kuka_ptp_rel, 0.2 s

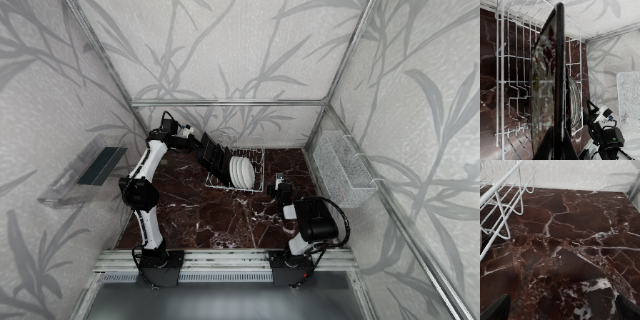R joints 6 91 20 45 10 -1, 376 -291 77, 90 -7 -44, -4 -100 8, 94. L joints -5 119 122 -55 45 -26, 494 141 283, 37 -74 -56, -10 -63 77, 7. Camera -127 -72 905, 64 1 -77, 0 -100 -1

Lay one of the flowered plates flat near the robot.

L: PTP_REL {A1 0.13, A2 0.29, A3 0.92, A4 -0.75, A5 0.08, A6 0.19}
L: GRIP(0.0)
